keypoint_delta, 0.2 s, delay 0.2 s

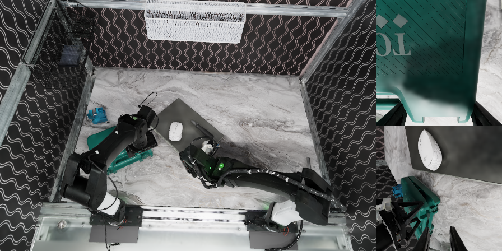R 2 855 324, -47 70 53, 46 71 -53, 25. L -170 911 374, -4 100 6, 89 1 45, 74. Camera 989, 2 88 47, 100 -2 0

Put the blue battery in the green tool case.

R500500500502503498498497502 L501515479490499501507501511
